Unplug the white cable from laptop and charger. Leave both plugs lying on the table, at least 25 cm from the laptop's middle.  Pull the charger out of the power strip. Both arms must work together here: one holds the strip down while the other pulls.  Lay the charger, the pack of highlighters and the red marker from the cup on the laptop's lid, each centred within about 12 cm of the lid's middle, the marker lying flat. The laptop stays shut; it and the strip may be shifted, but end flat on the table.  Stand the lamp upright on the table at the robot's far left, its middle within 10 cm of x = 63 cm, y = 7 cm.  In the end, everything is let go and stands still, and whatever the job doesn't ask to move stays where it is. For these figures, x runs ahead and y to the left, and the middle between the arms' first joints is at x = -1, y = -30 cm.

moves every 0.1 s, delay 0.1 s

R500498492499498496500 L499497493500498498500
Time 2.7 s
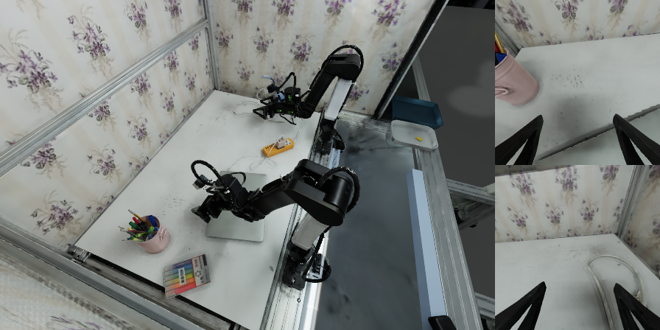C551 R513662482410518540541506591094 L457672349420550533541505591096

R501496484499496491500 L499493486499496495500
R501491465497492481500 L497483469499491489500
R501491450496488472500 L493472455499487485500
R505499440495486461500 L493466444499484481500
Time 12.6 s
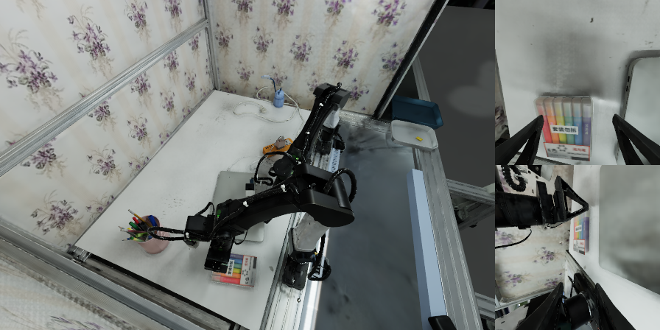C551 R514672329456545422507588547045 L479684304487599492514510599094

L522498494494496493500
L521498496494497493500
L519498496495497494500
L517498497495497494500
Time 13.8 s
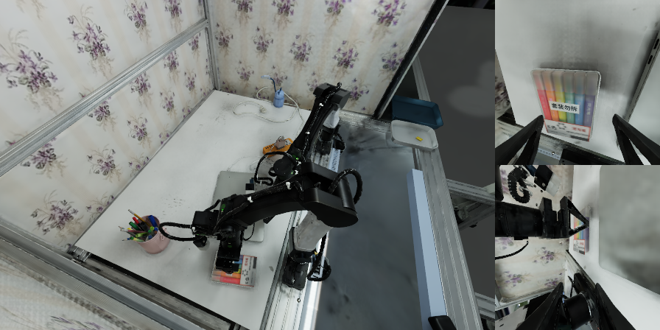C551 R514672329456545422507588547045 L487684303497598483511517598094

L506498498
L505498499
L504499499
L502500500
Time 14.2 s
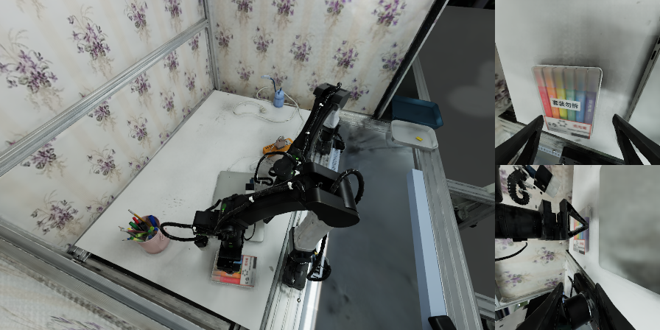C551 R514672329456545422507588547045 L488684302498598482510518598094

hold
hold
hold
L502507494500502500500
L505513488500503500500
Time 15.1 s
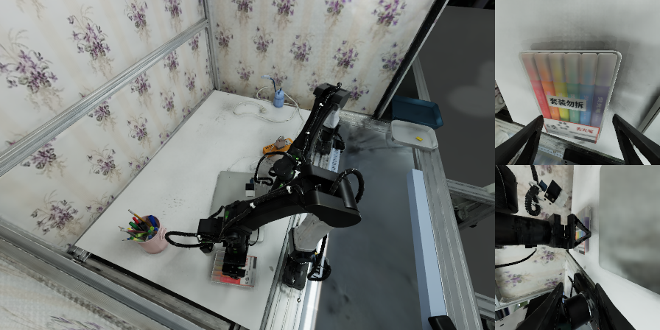C551 R514672329456545422507588547045 L491688299500598481512518598094

L491505490503502501500
L493506493505502500500
L497508497505502499500
L499509500505502499500
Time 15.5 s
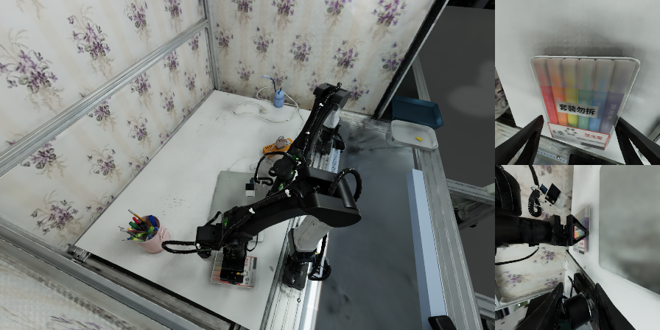C551 R514672329456545422507588547045 L491689296500599483512517598094

L502510500504502498500
L505512500504501496500
L507511502506500495500
L509512503508500494500
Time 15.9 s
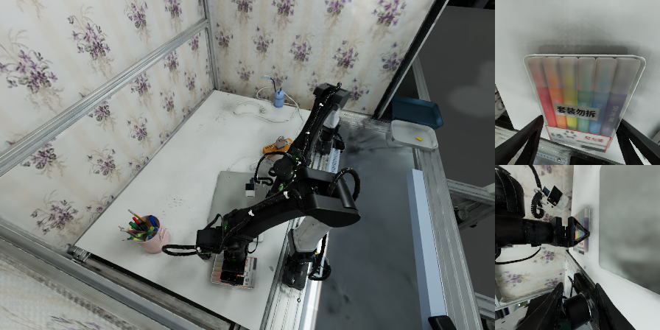C551 R514672329456545422507588547045 L491690295500599484512516598094

L509511502509500494500
L508510502511500494500
L507508502512500494500
L506507503513501494500
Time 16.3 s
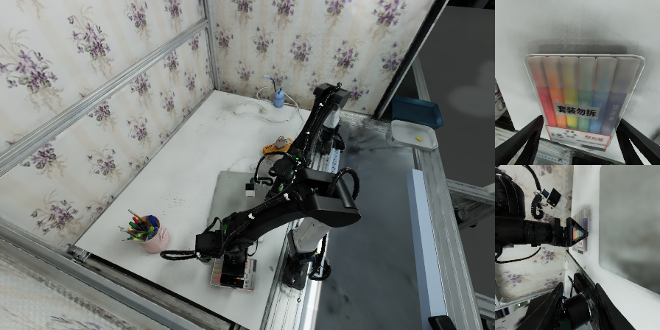C551 R514672329456545422507588547045 L491689293500599487511513599094

L505507503514501494500
L504507503514502495500
L504506504515502495500
L504506505516502495500
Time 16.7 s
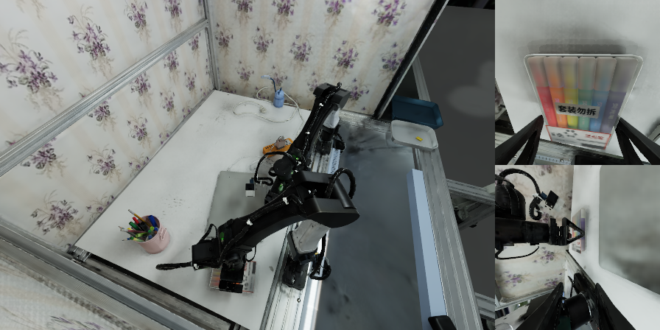C551 R514672329456545422507588547045 L490688291502600494511505599094

L503506505517502495500
L502506505517502496500
R497501493 L502506505518503496500
R494502486500499499500 L501507505519503497500
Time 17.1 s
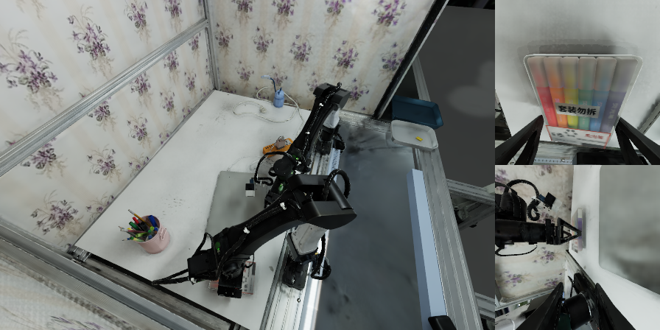C551 R514672329456545422507588547045 L490687290504600505510495599094

R488504475 L501507505519503497500
R485507467 L500507504519503497500
R486513465501499497500 L499508502518503498500
R488516466502498496500 L497509500517503499500
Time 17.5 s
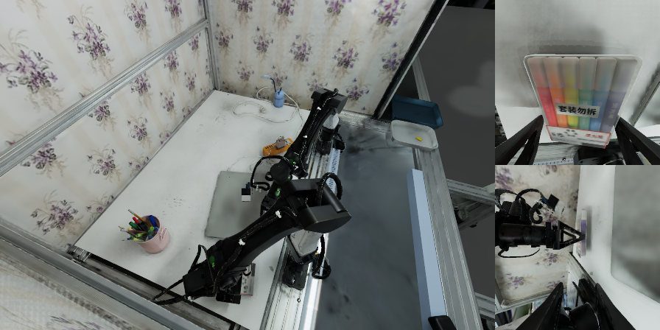C551 R509670320457542420505589545045 L490686289506598518510481598094

R488517467503499495500 L497511499515503500500
R487517467503499495500 L495512497514504500500
R490516473503499495500 L495513496512504501500
R493517479503499495500 L494514496510504501500
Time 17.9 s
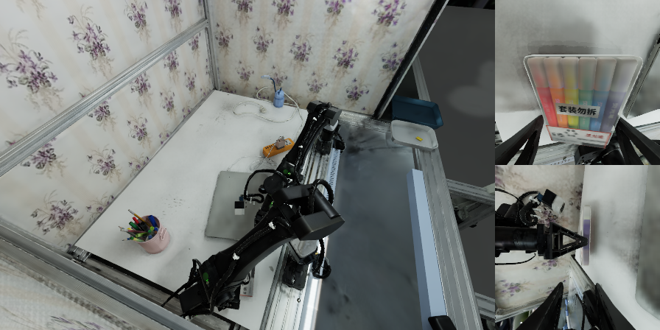C551 R504672309458542420505589545045 L489684288508595530511469595094

R498517490503500495500 L494516497507503502500
R500515495503500496500 L494516498505503502500
R501513498502500496500 L495517498503503502500
R501510498502500497500 L495517498503503502500
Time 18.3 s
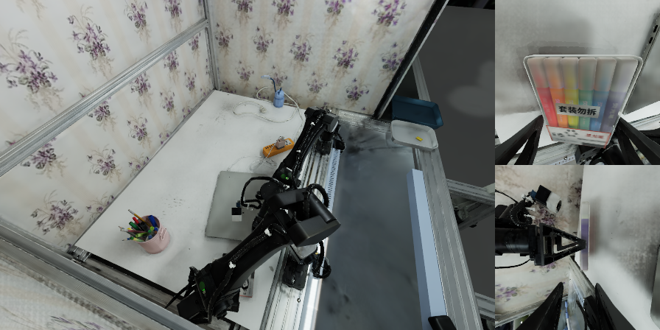C551 R504673307459544420506588546045 L489684288508594533511466593095

R500509497 L495517498503503502500
R500509497 L495517498503503502500
R500508498 L495517498503503502500
R501506499 L495517498503503502500
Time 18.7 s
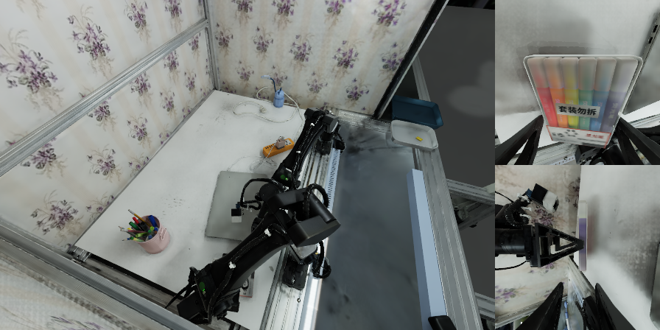C551 R504675306460546421507588547045 L489684288508594533511466593095

R501503500 L495517498503503502500
L495517498503503502500
R500498499 L495517498503503502500
R499498499 L494517498503503502500
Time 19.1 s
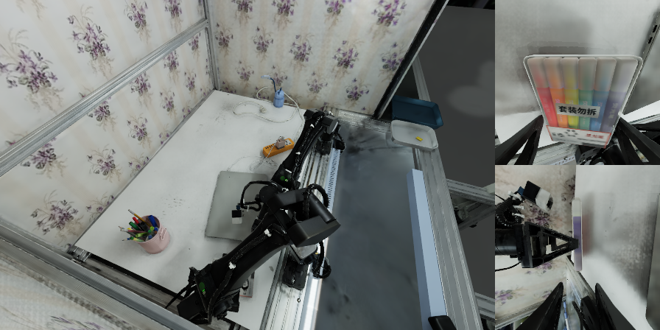C551 R504676306460547421509587548045 L489684287508594534511466593095

R499498499 L495517498503502502500
L495517498502502502500
L495517498502502502500
L495517498502502502500
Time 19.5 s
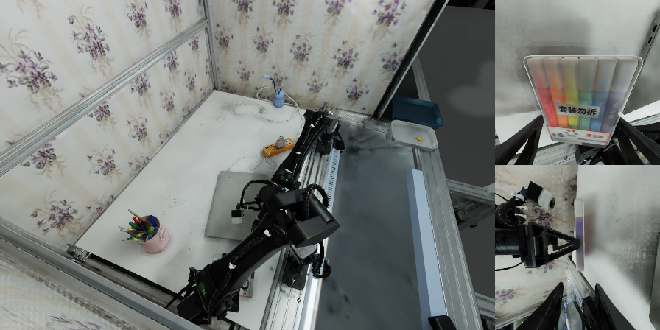C551 R504676306460546421508588547045 L489684287508594534511466593095

L495517498502502502500
R497503498499495497500 L495517498502502502500
R493504495499490495500 L495517498502502502500
R489508488499485492500 L495517498502502502500
R486512486500483491500 L495517498502502502500
R487516486501487493500 L495517498502502502500
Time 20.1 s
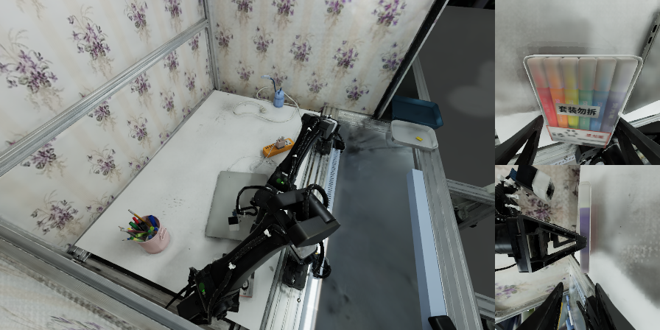C551 R502676299472545415507589545045 L489684287508594534511466593095

R493521487503491495500 L495517498502502502500
R501521490504494496500 L495517498502502502500
R501517493504497498500 L495517498502502502500
R500509497503499499500 L495517498502502502500
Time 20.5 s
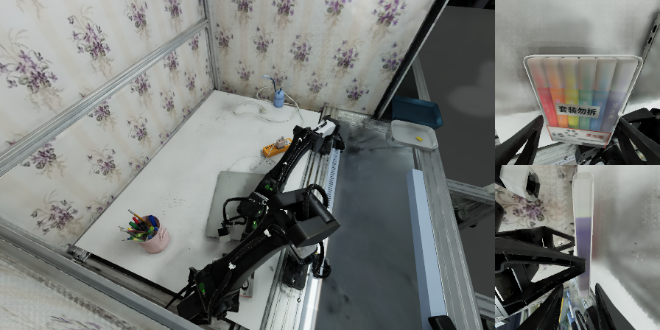C551 R499682295480547414509588546045 L489684287508594534511466593095

R499503498 L495517498502502502500
R499500499501500501464 L495517498502503502500
R499500500501500502464 L495517498502503502500
R499501501501500501481 L495517498502502502500
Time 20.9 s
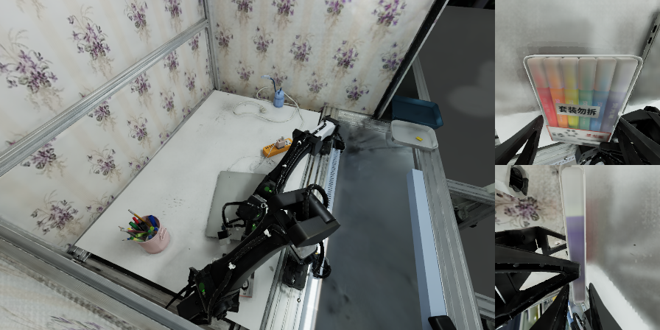C551 R499682295481548414509588547017 L489684287508594534511466593095

R499500501500500501493 L495517498502502502500
R499500501500500501493 L495517498502502502500
R499501501501500501493 L495517498502502502500
L498508499501501501500
L500498500500500500500
L499485495
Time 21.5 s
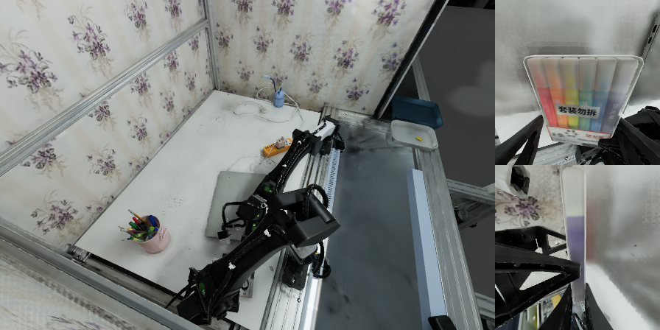C551 R499682295481548414508588547017 L489684287508594534511466593095

L497473489
R500493506 L495459487497502504500
R501486511 L495451488494505508500
R502479516 L499449491493507510500
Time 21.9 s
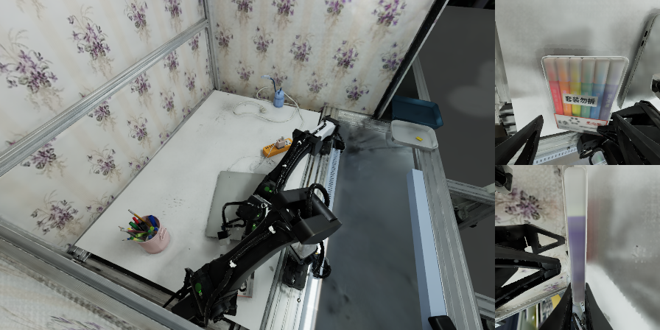C551 R499682295481547414507588547016 L487675284505596529513471595095

R504472518 L502450493492509509500
R502474513 L502466495496507506500
R498476509 L502481498499505503500
R496477506 L502493500501503500500
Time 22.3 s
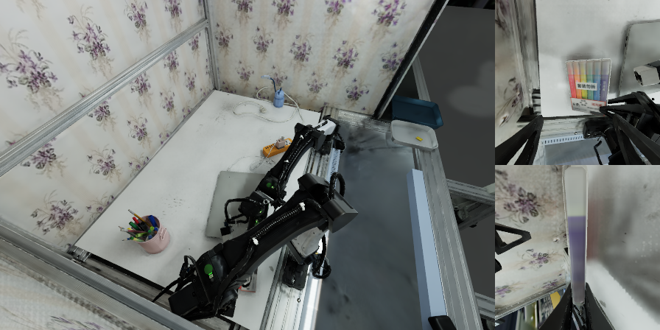C551 R501681298482550415508586550016 L487664282499598521520480596095

R496477505497501501490 L500496500
R495477505497501501490 L498497499
R495477505497501500490 L497497499
R495477504497501501490 L497497499
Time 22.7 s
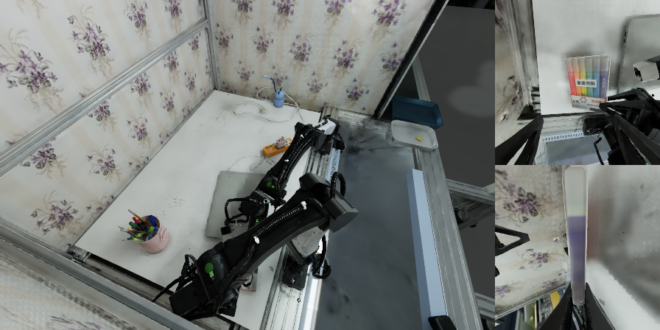C551 R501681299482551416509586550016 L488663282501598521521480596095

R496478502496501501490 L497498500
R498480498496500502490 L498499500
R500483495496499502490
R501488494497499502490
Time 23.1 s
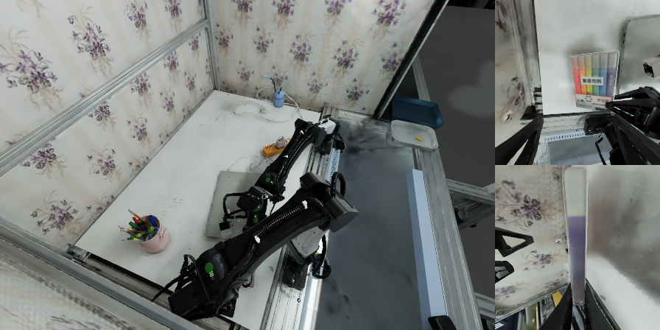C551 R500677300481551416510586550016 L488662282500598521522480595095

R500492495497499502490
R500492495497499502490
R500492495498499502490
R500494496
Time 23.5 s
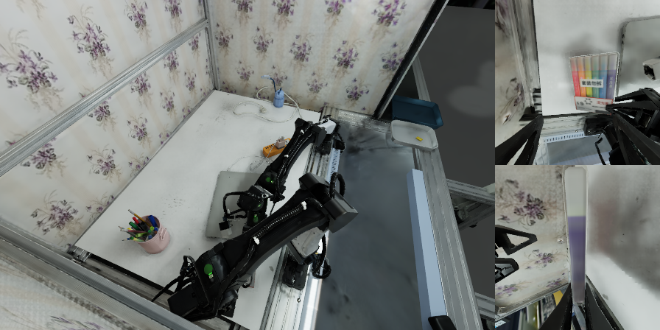C551 R500677300482550415510587549016 L488663282500598522522479595095

R500496497
hold
R500504500
R500504500
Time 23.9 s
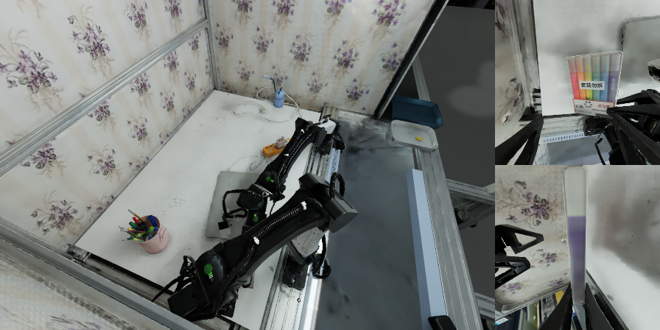C551 R500674299481548414509588547016 L488663282500598522522479595095

R500504500
R500506501
R501508501
R501508501
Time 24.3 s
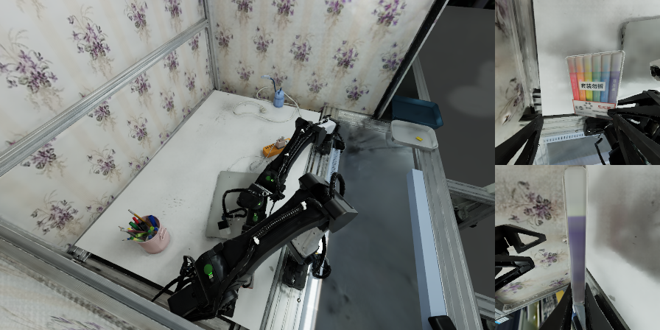C551 R499673299481547414508588547016 L488663282500598522522479595095

R501508501
R500507502
R501507511500500500490
R502507519
R504505537498501500490
R499489548494501502490
R494478558491503503490
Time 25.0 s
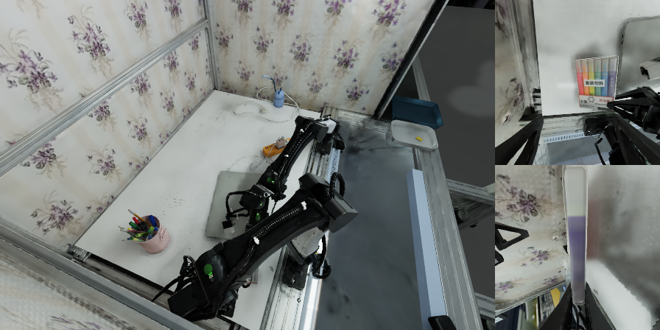C551 R504680308483550415510586549016 L488663282500598522522479595095

R491479560490503504490
R493480558490502505490
R498479554489500506490
R501481547490499506490
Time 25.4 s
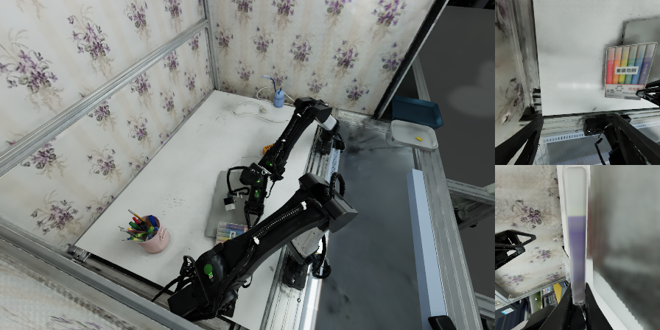C551 R502680329480547414514588545016 L488663282500598522522479595095

R502484543490499506490
R501493538492499505490
R502500535494499504490
R503503526496499503490
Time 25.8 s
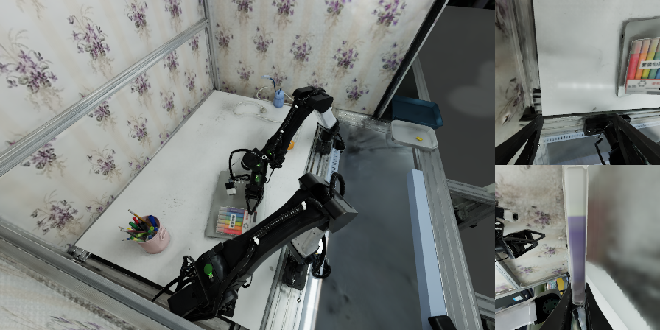C551 R501679341478540411510592538016 L488663282500598522522479595095

R504504520497499502490
R504503512
R504503508
R504506505506500499524
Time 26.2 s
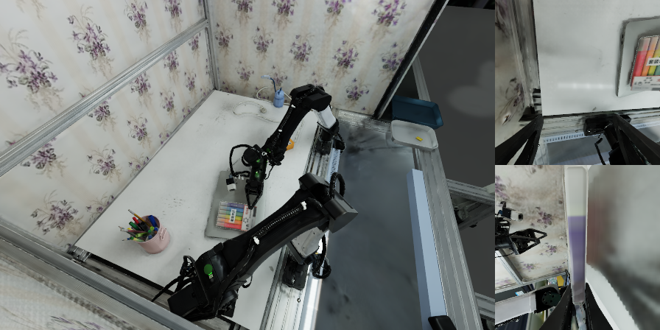C551 R502680345478537410508593536016 L488663282500598522522479595095

R504509503514500498524
R505509508520500496518
R503506514524501496500
R508505524526501495500
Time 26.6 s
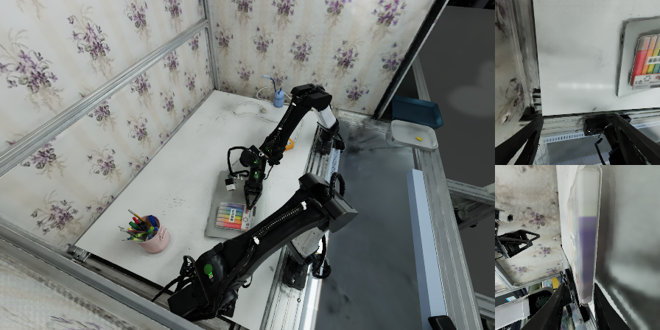C551 R500680346478548415508587548039 L488663282500598522522479595095

R512510532528501493500
R515505538526500492500
R516497540524500492500
R516486539521500493500
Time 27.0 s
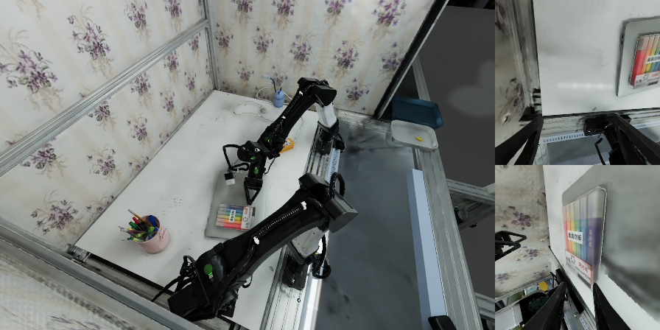C551 R502677352480565427509576565039 L488663282500598522522479595095

R514479540519501493500
R511488533514502494500
R511501526511502493500
R512513519509502493500
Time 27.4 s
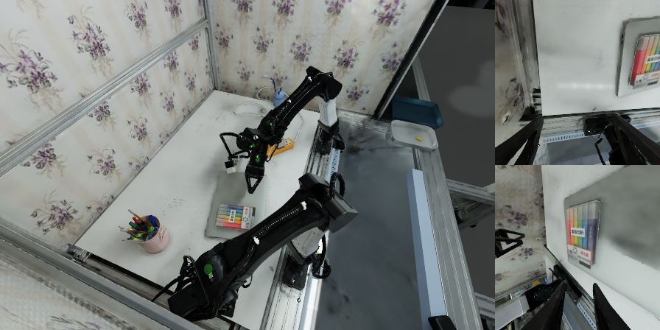C551 R503668358480572434509569572039 L488663282500598522522479595095

R510516515507502493500
R507513512505502495500
R506511511505502495500
R506510510504501496500
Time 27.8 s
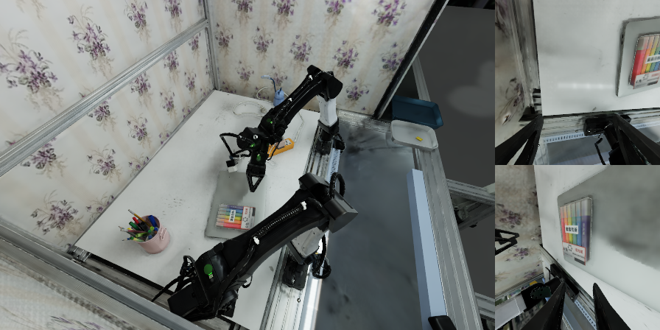C551 R504670360482575436511566574039 L488663282500598522522479595095

R505508508503501497500
R503506505
R502504502
hold
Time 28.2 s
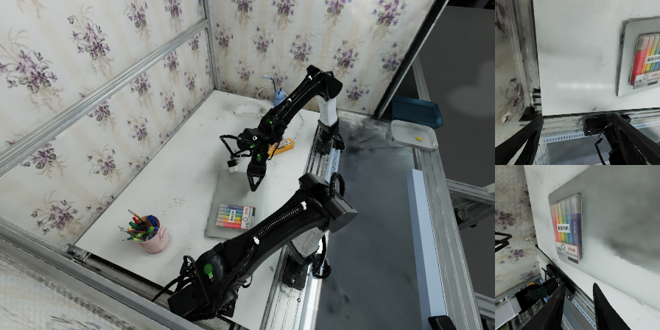C551 R505672362483577439514563576039 L488663282500598522522479595095

hold
hold
R504497507501503498500 L502501509501502500460
R508496515503507496500 L504502519502503499460
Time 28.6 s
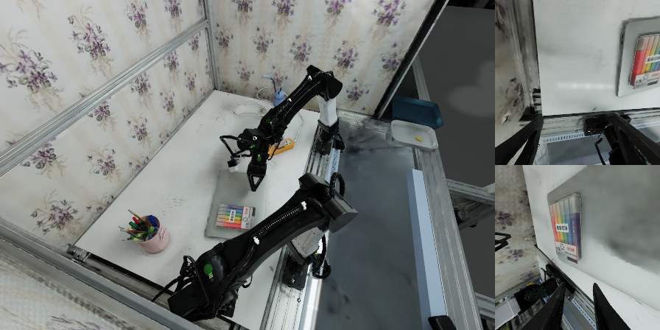C551 R505672362483577439514563576039 L488663282500598522522479595077

R517491534507516492500 L510503540503507497460
R522486549510523489500 L516504558505510495460
R527483560513529486500 L519503570507511495460
R529485565515532484500 L521502573508510495472
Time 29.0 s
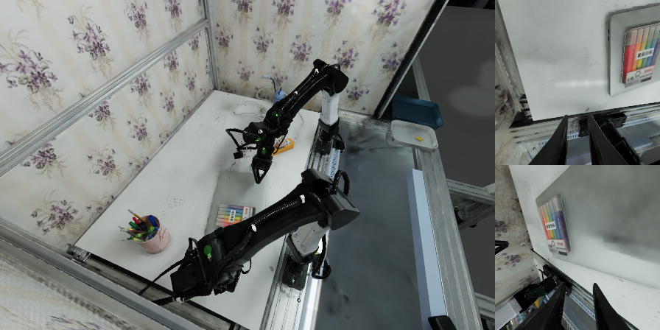C551 R512667374480583448530556577039 L490664296506597524532476591011

R532490567516533482500 L523503574508509493489
R536495569517534480500 L524504574508508493500
R536497568517533479500 L523504573508507492500
R537497566517532480500 L522504572508506493500
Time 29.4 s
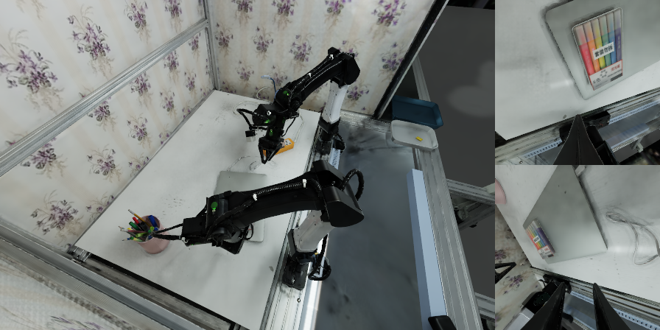C551 R520661394479592466560540570039 L496665319517595528545467583000

R536497563516530481500 L519504572508506493500
R536497560516529481500 L519505573509506493500
R535496556515527482500 L519507573508506492500
R534496553514525483500 L517506573508506492500
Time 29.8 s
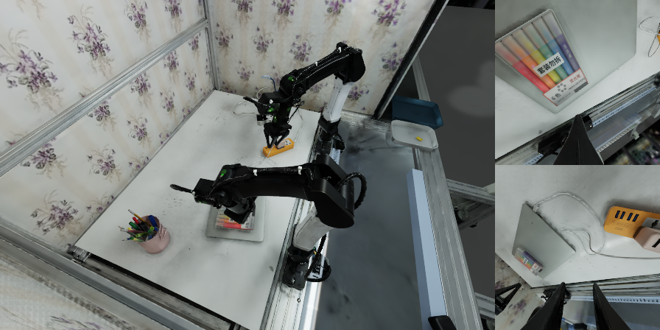C551 R528659411485597483581522554039 L502667342527591530553459574000

R532494548513523485500 L515504574509506493500
R529493544513522486500 L512502575510507494500
R525496536511517489500 L513502576510507494500
R521499530508513491500 L514502576510508493500
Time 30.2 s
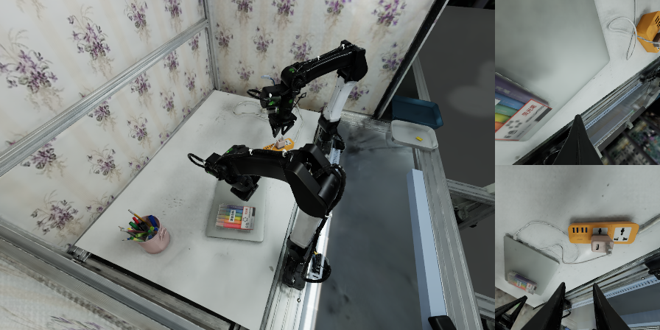C551 R535657424495600495592507538039 L507669365538587532558451565000

R516502522506508494500 L516501576509508493500
R515506518504505495500 L517501575509509493500
R513509514504503495500 L518501575509510493500
R511509512503502496500 L519501574509510492500
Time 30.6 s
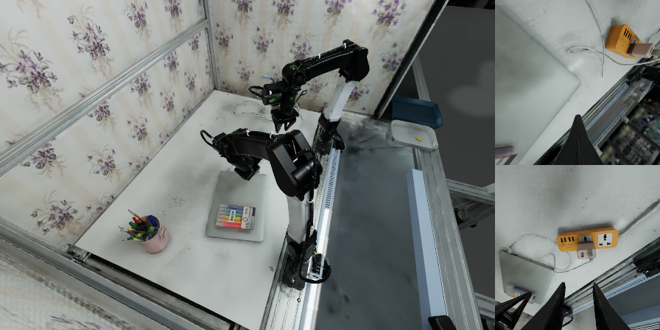C551 R538658429497600498595503532039 L512671388546582532562444554000

R507507509503501497500 L520502571509510492500
R505505508502501498500 L521502568508511491500
R503504506 L521502562507511491500
R503503506 L522501557506510491500
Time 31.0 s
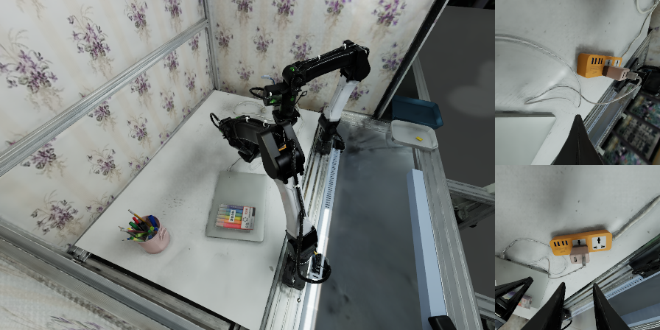C551 R540660431499600498595502531039 L515673412554577533565436541000

R503502504 L523502545504509492500
R502502504 L524503536503509492500
R502502503 L523506522501506493500
R502502503 L522509512500504494500
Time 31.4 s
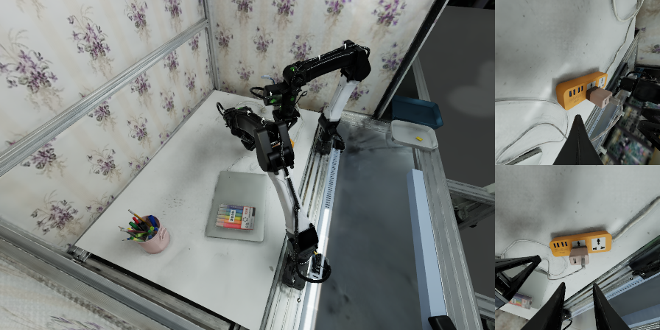C551 R540660431498600498595502531039 L519674427560573533565432533000

R502502503 L521511504499502495500
R502501503 L519511505499501496500
R502501502 L517512504499501497500
R503501502 L515511505
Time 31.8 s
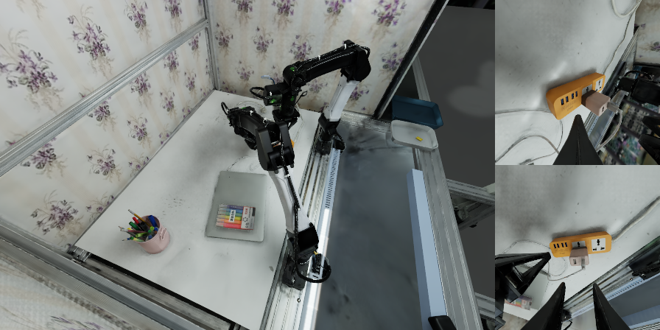C551 R540660432498600499595502531039 L523675428562572531564431533000

R503501501 L513511504
R503501501 L511511502
R502501500 L510510501
R502501500 L509509500
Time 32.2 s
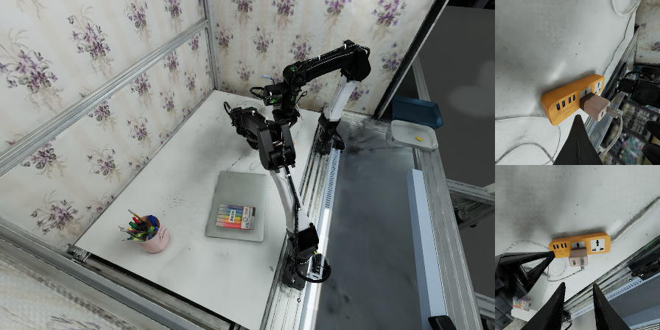C551 R540660432499600500595501531039 L525676429562572531564431533000

L508507501
L508507500
L508507500
L508507500
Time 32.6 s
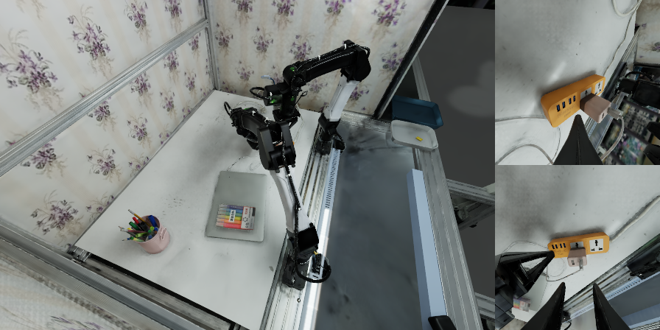C551 R540660432499600500595501531039 L525677429562572531564431533000

L505504500
L502502500
hold
hold
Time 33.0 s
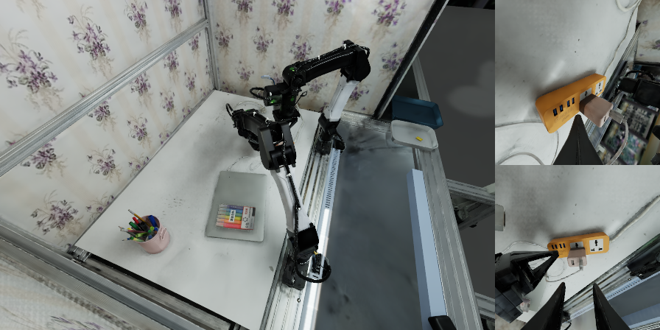C551 R540660432500600500595500531039 L527678429564571530563430532000

hold
hold
R501511501 L502504502
R502523502 L505509504
R501529502 L507513506500501500500
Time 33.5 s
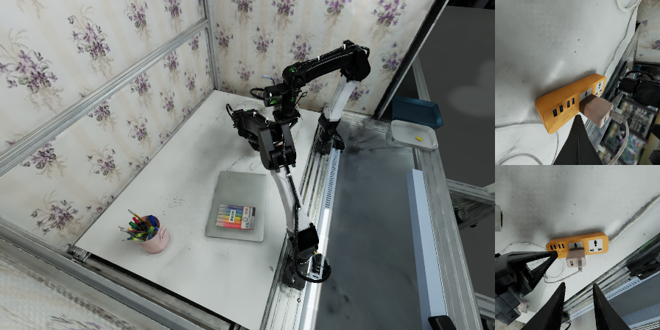C551 R542663433503600501595497531039 L527679429563571531563430532000

R495527502499500504500 L508516507
R490519500499500506500 L506520502497502501500
R491516500499500505500 L502521498495501503500
R491517500499500503500 L498524493493501505500
